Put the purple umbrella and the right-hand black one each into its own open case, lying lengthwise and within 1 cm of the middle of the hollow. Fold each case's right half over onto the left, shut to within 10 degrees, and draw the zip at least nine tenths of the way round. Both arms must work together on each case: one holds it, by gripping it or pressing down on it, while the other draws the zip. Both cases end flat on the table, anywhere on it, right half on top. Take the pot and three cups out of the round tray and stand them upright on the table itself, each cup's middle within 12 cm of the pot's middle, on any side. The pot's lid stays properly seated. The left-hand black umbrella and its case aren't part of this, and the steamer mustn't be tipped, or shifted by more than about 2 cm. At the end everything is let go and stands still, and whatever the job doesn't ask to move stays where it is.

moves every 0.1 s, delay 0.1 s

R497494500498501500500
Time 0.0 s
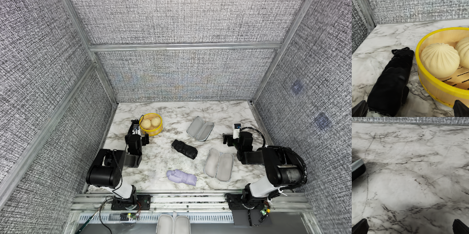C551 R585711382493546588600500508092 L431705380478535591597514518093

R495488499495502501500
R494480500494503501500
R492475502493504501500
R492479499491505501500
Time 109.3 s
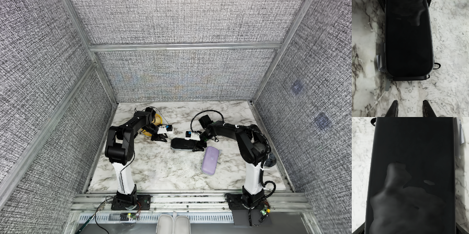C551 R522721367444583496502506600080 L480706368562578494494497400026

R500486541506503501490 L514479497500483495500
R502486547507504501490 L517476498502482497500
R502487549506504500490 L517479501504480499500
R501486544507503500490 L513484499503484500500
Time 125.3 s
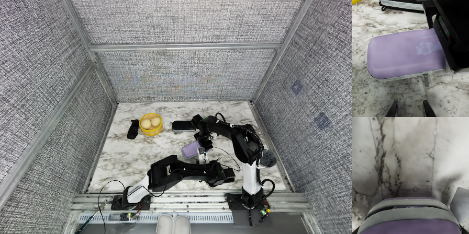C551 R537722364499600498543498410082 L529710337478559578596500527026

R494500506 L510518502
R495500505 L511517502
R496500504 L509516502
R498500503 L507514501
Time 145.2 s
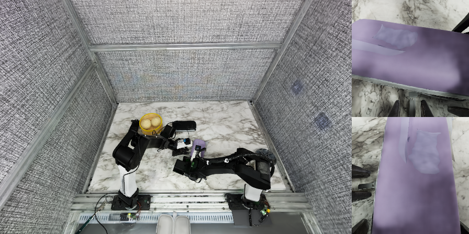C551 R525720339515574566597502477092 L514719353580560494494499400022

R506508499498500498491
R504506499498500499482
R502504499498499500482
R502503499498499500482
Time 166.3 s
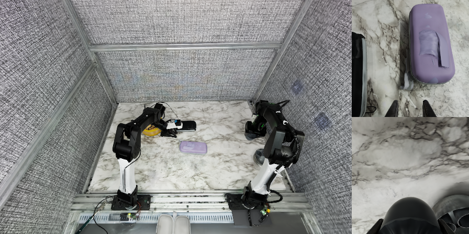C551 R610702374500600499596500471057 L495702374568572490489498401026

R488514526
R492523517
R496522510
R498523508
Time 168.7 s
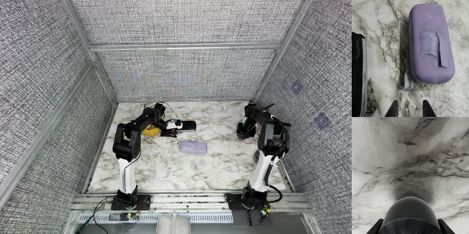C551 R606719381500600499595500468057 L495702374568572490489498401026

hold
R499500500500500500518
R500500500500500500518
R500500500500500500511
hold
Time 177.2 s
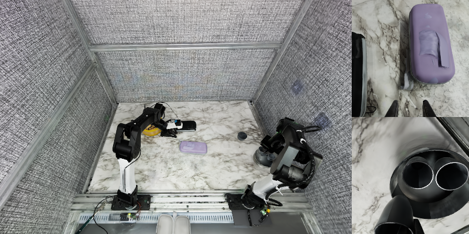C551 R621701346495600504566507425006 L495702374568572490489498401026

R464489519
R466492521501503499500
R468492525502504499500
R469493527502505499500
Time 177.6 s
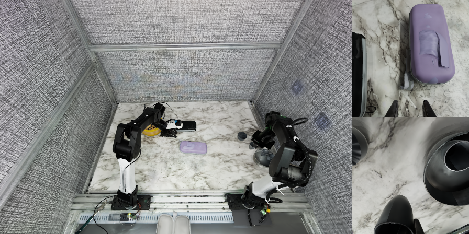C551 R608700352494600503568507427006 L495702374568572490489498401026

R469499528501505499500
R468503528501505499500
R473504525502505499500
R483513521503505499500
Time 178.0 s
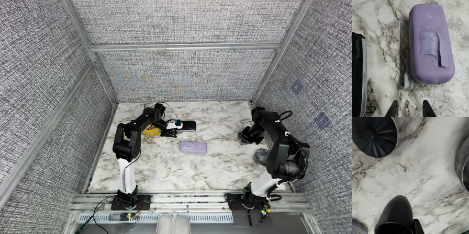C551 R596702359493600501568505427006 L495702374568572490489498401026

R493519517504504498500
R498519513504504498500
R499522508503502498500
R500520508503501498500
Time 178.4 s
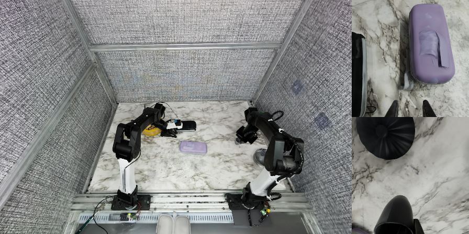C551 R594707361494600502565506424006 L495702374568572490489498401026

R501519508503501498500
R501517508503501498500
R501513507503500498500
R501510506503500498500
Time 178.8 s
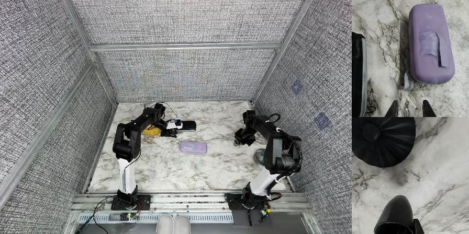C551 R594712361494600503565506424006 L495702374568572490489498401026

R501509506
R501511505
R501512504
R501511504
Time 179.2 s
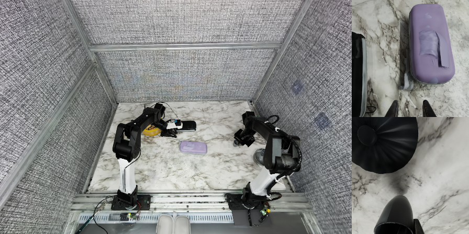C551 R594715362494600504565507424006 L495702374568572490489498401026

R501508504
R501504505
R501503504
R501502503
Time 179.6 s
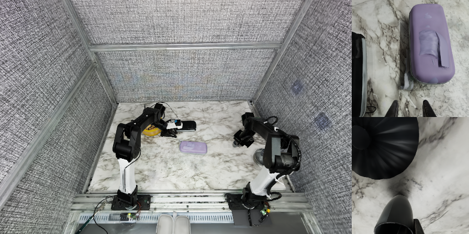C551 R594716362494600504565507424006 L495702374568572490489498401026

R501502503
R501502502
R501502502
R502502501
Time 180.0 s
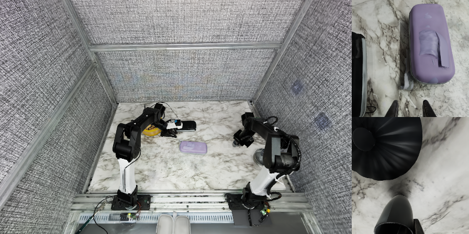C551 R594716363494600505565507424006 L495702374568572490489498401026

R502501500
hold
hold
hold
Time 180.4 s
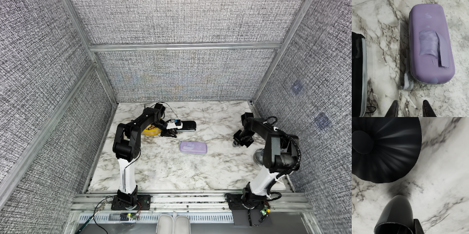C551 R594717363495600505565507424006 L495702374568572490489498401026

hold
R500500500500500501518
R500500500500500501518
R500500500500500501512
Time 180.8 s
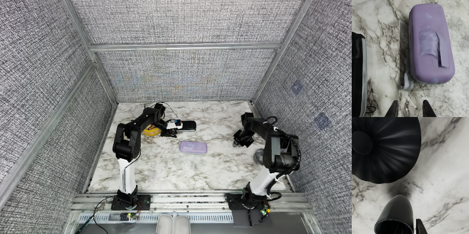C551 R594717363495600505565507424023 L495702374568572490489498401026

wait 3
R499488500
R499476500
R502463499500497500500
R506453499501493499500
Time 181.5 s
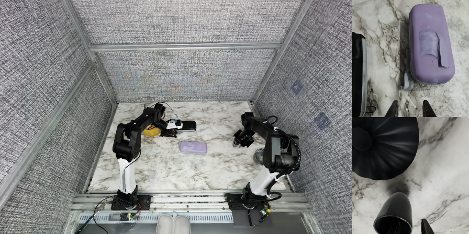C551 R594714363495600503565506424023 L495702374568572490489498401026

R513461494501486499500
R520473487500481498500
R524485483498477497500
R525490484498475497500
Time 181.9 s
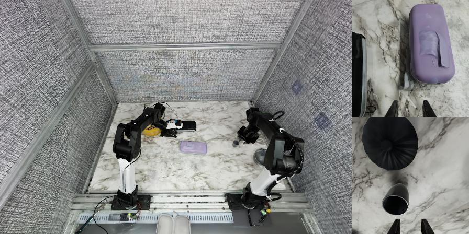C551 R599706361495600503574506433023 L495702374568572490489498401026

R525491486500473496500
R526491487500472496500
R525492487501471496500
R525493486500471496500
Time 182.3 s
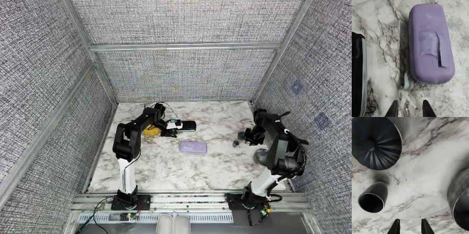C551 R607706359497600502588503453023 L495702374568572490489498401026

R525494485500471496500
R525494485500472495500
R525494485500472495500
R524494486500471495500
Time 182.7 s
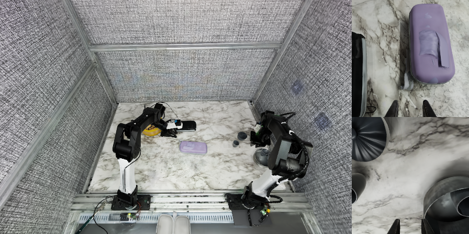C551 R615706355499600500597501475023 L495702374568572490489498401026

R524494488500473496500
R521494490501475496500
R518494492501479497500
R511494495501484497500
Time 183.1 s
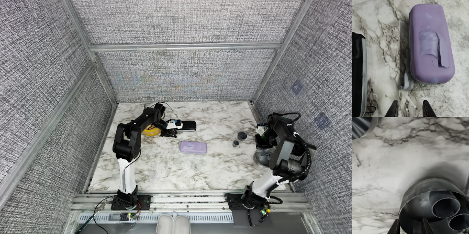C551 R621706352502600499600498497023 L495702374568572490489498401026

R509494496501487497500
R509494496502488497500
R511494496502489498500
R511494495502489498500
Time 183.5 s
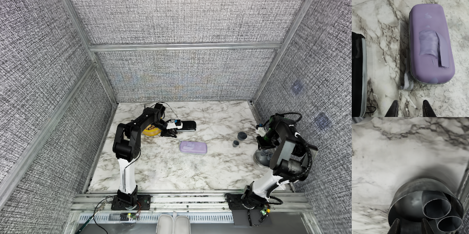C551 R624707351503600499600497509023 L495702374568572490489498401026

R511494496502489497500
R509494497502491498500
R506493497502494498500
R504493498502496498500
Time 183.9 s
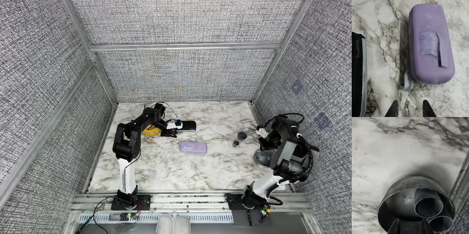C551 R626707350504600499599497516023 L495702374568572490489498401026

R502493499502497498500
R502493499502498498500
R501493499
R501494499
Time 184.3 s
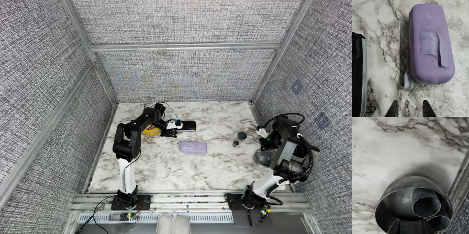C551 R627706350504600500598496518023 L495702374568572490489498401026

R501495499
R501497499
hold
hold
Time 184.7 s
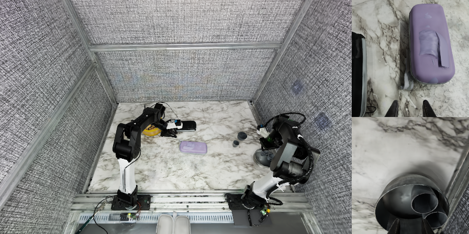C551 R627705350505600502598494519023 L495702374568572490489498401026

hold
R501506499
R502511498
R503515498
R503516500
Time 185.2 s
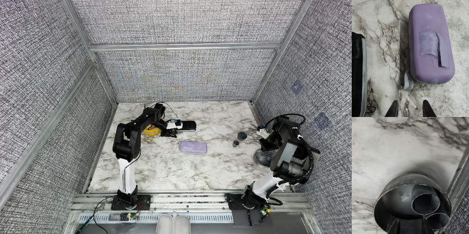C551 R627707348505600501598495518023 L495702374568572490489498401026

R503511503
R502511504
R503512504
R502514502
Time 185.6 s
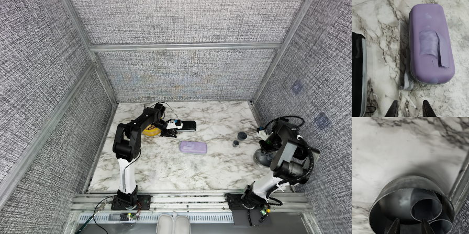C551 R628710348506600502598494519023 L495702374568572490489498401026

R502515502
R501515502
R501516502
R501514502
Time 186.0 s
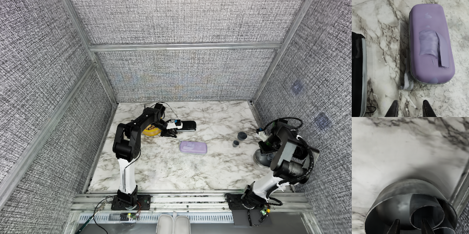C551 R628713348506600502598494519023 L495702374568572490489498401026

R501511502
R501508502
R500507501
R500507501
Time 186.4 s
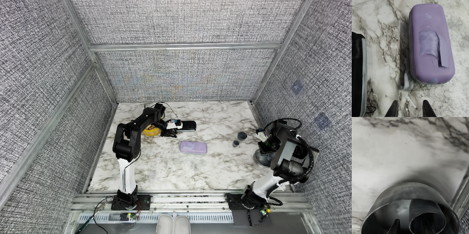C551 R628714349506600503598493519023 L495702374568572490489498401026

R500507500
R500505500
R500503500
hold
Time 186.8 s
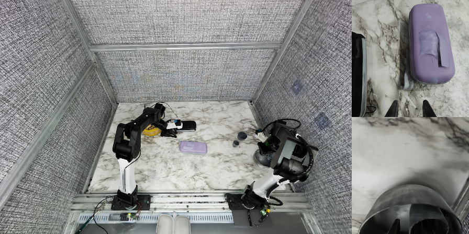C551 R628716349506600501598494519023 L495702374568572490489498401026

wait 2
R500500500499500500495
R500500500500500500495
R500499500500500500490
R500499500500500500491
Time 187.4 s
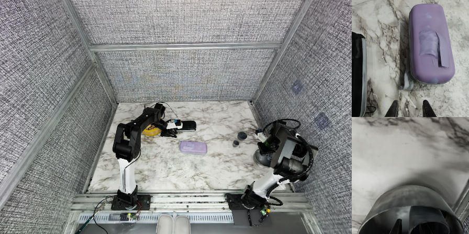C551 R628716349505600501598494519015 L495702374568572490489498401026

R500499500500500500493
R500499500500500500495
R500499500500500500495
R500499500500500500495
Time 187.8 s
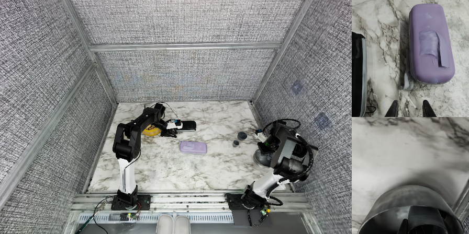C551 R628716349505600501598494519006 L495702374568572490489498401026

R500499500500500500495
R500499501500500500495
R500492500500500500505
R500485500
R500479500
R500475501
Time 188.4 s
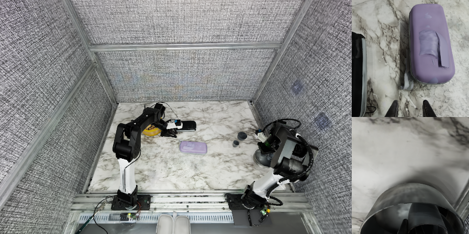C551 R628714348505600500598495519006 L495702374568572490489498401026

R500470500
R500466499
R497461506
R494458513
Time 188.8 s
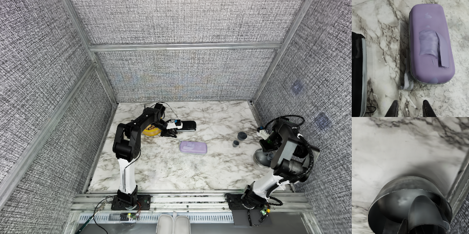C551 R628707349505600500598495519006 L495702374568572490489498401026

R489469525
R483483533
R481498533497501502500
R481507534497502502500
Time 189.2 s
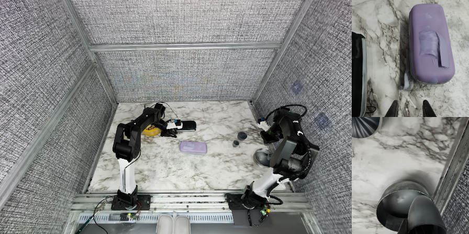C551 R626699360506600502598493521006 L495702374568572490489498401026

R483508536499503501500
R486505532500503500500
R490515523501503500500
R494522514501503500500
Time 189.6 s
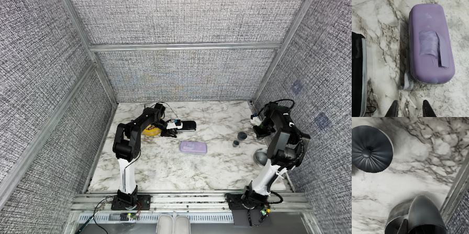C551 R621702369505600500598495521006 L495702374568572490489498401026

R496521509
R496524507
R496523506
R496522505
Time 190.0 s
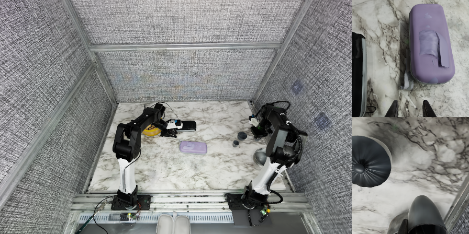C551 R621708370505600500598495519006 L495702374568572490489498401026

R497519506
R497514506
R497512506
R496513504
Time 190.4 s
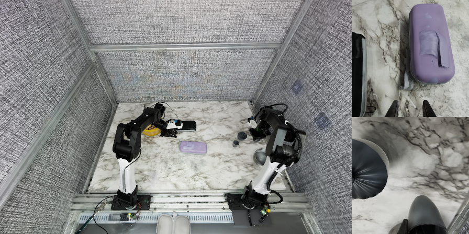C551 R622712370505600501598495519006 L495702374568572490489498401026

R496514504
R496515503
R496514504
R496510503
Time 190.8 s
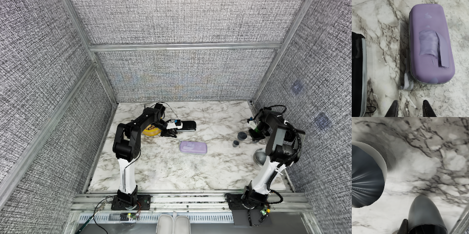C551 R622715370505600501598495519006 L495702374568572490489498401026

R496507503
R495505503
R495505502
R495505502
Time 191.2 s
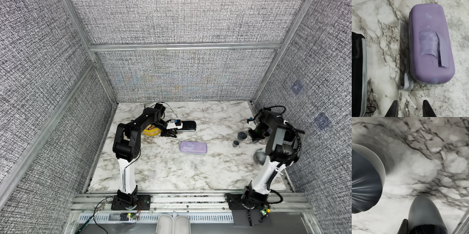C551 R622716371505600501598494519006 L495702374568572490489498401026

R496504501
R498503501
hold
hold
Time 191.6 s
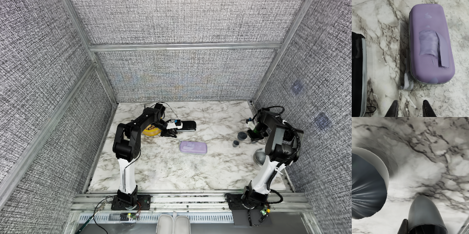C551 R621717371505600501598494518006 L495702374568572490489498401026

hold
hold
R500500499499500500518
R500500499499500500518
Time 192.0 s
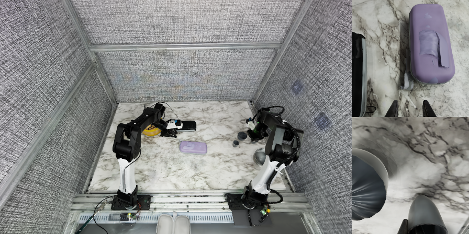C551 R621717371505600501598494518011 L495702374568572490489498401026

R499500499499500500512
hold
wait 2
R500487500
R500475500
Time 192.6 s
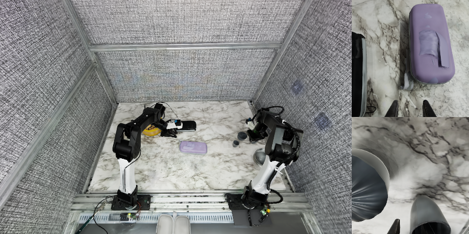C551 R620717371505600500598495518023 L495702374568572490489498401026

R504457495
R506444490
R512453474
R517463462
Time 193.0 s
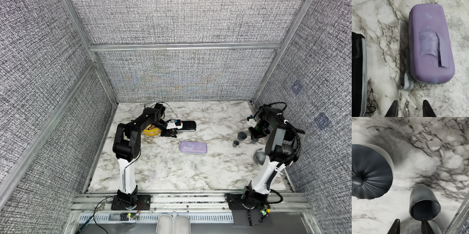C551 R621707370505600500598495518023 L495702374568572490489498401026

R520477456
R519489453
R518494457500497500500
R517494462501496500500
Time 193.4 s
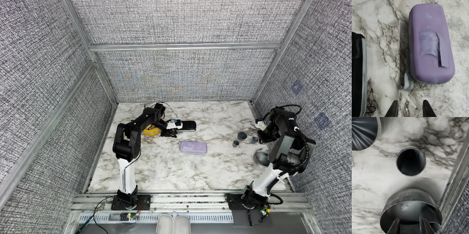C551 R627703356504600498599496516023 L495702374568572490489498401026

R514492474503496499500
R512495481504496498500
R509500484504496498500
R510502485504497498500
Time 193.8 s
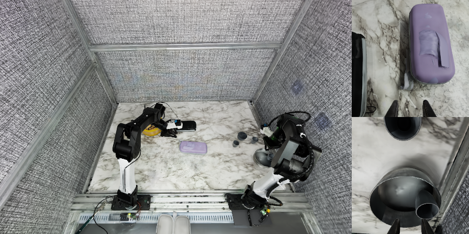C551 R631703347504600497599497517023 L495702374568572490489498401026

R510500489504498498500
R509498493504498498500
R508497494504498498500
R507498494504498498500
